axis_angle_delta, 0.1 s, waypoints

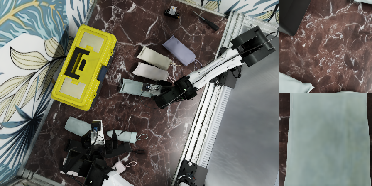R 284 -52 28, 52 6 -85, 16 -99 2, 52. L 434 203 146, 25 -53 -81, -92 -38 -3, 93. Camera 312 72 909, 4 -11 -99, -94 -35 0

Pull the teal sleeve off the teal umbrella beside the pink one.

right position: 0.4 0.4 4.6; rotation: 0.15 -0.15 0.98 10.8; gripper: 1.2
left position: -1.7 -1.2 -0.2; rotation: -0.13 0.22 -0.97 11.9; gripper: 9.4
